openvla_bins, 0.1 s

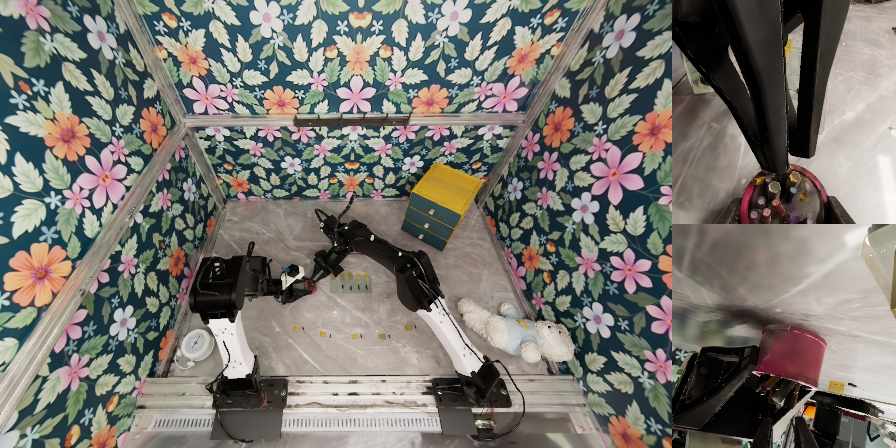R -72 188 932, -62 73 29, 70 68 -21, 12. L -100 217 954, 92 6 39, 22 75 -63, 45. Camera 906, -1 -63 -78

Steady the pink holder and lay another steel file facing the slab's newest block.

128 128 128 128 128 128 30 128 128 128 128 128 128 106
